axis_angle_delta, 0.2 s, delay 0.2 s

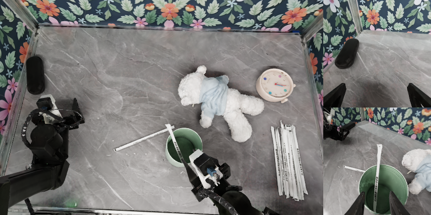R 203 -72 195, 71 56 -43, 63 -78 2, 37. L 374 353 90, 92 26 -29, 25 -97 -6, 96. Camera 156 0 762, 31 2 -95, 4 -100 -1

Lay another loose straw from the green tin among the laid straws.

right position: 0.3 0.0 1.2; rotation: 0.82 -0.53 -0.24 3.0; gripper: 3.8
left position: 0.0 0.0 0.0
